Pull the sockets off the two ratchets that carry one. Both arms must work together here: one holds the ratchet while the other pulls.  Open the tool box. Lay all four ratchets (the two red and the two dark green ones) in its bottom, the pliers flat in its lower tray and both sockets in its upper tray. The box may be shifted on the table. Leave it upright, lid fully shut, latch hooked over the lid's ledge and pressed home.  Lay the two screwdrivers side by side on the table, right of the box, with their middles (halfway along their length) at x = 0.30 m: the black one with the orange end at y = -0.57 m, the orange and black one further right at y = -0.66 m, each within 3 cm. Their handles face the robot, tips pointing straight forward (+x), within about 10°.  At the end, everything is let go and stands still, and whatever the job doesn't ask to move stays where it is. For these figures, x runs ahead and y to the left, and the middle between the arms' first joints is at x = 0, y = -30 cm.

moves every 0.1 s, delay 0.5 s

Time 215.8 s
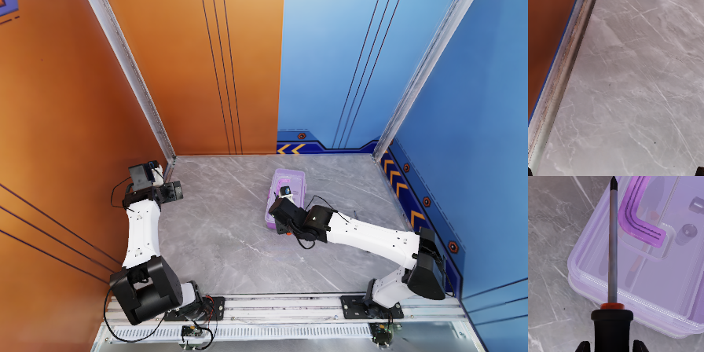C549 R525675353485575565598502520025 L406667374483574565597499526092

R574514500498503494490
R557527499497500494490
R543540499496497495490
R520553501496494496490
R506555505498492497490
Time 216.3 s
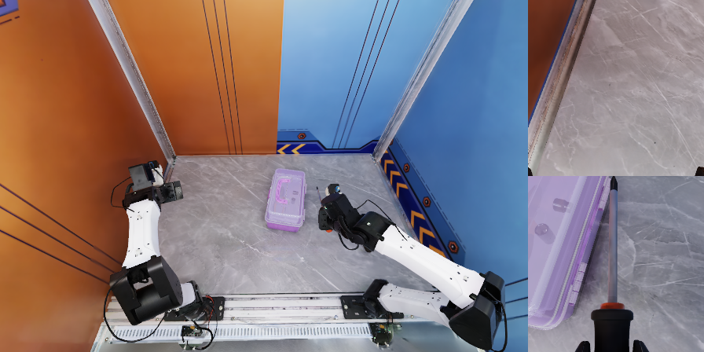C549 R563673355495571570600505502026 L406667374483574565597499526092

R497553508501493498490
R495551511503495499490
R496543513504497500490
R497536513504498500490
R497524513505498500490
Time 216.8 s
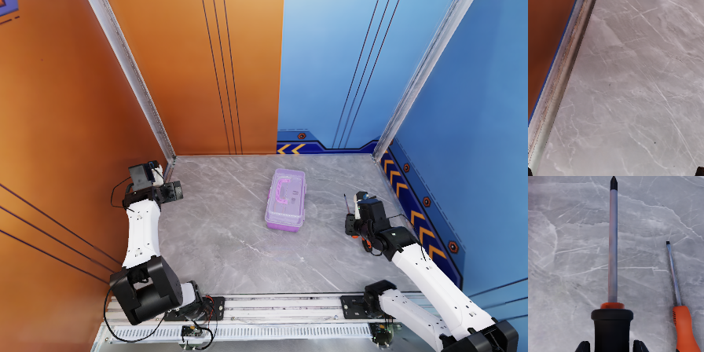C549 R582688353502575566600500496026 L406667374483574565597499526092

R498519512505498500490
R498518510504498500490
R499520507503499500490
R500519505
R500517505
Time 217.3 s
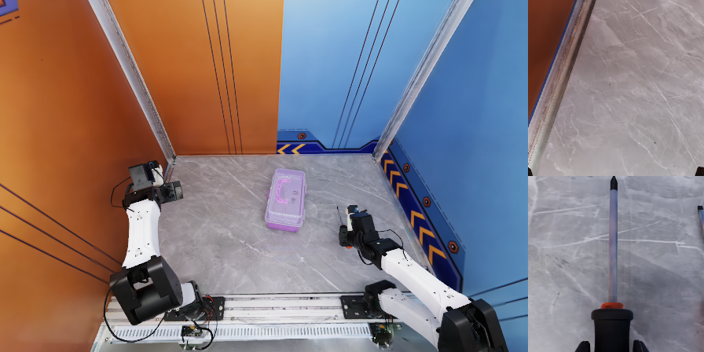C549 R581706353500576565600500500026 L406667374483574565597499526092

R500511505
R500508504
R501506502
R501507500
R502508499
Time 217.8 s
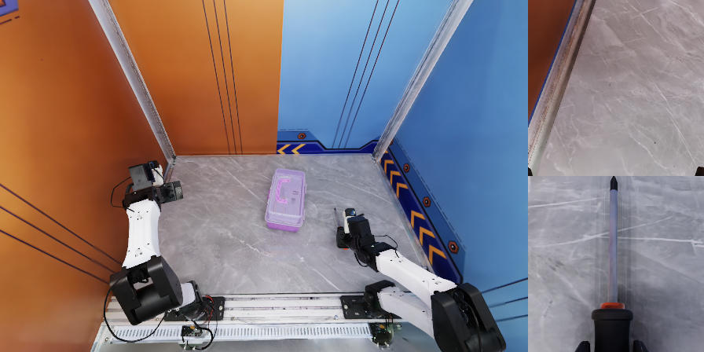C549 R581712354499574567600501500026 L406667374483574565597499526092

R502509499
R502507499
R501504499
hold
hold
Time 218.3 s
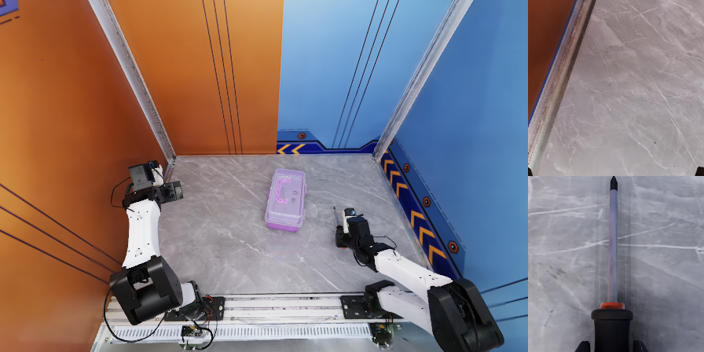C549 R580712356499573569600501500026 L406667374483574565597499526092

hold
hold
hold
R500501500499500500518
R500501500499500500518
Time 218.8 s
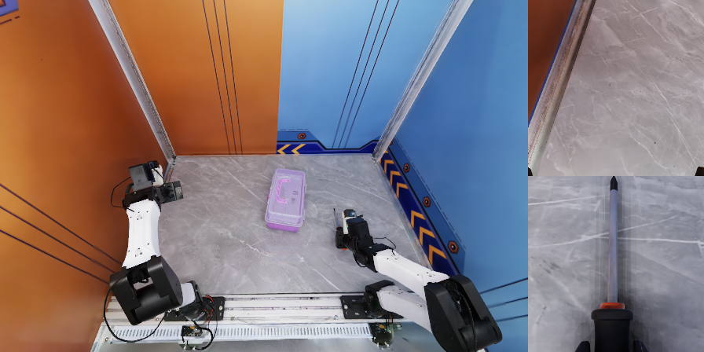C549 R581714355499573568600500501026 L406667374483574565597499526092

R500501500500500500516
hold
hold
R500501498
R501490498
R501478498
